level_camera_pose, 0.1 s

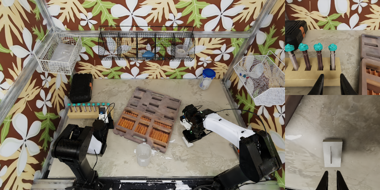R 265 830 348, 1 100 -1, 92 -1 39, 17. L -214 804 497, -1 25 97, 100 0 1, 26. Camera 885, 0 78 63, 100 0 0
R566708337501600499592499539017 L447701374499525597600500501026

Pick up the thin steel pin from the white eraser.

R566708337501600499592499539016
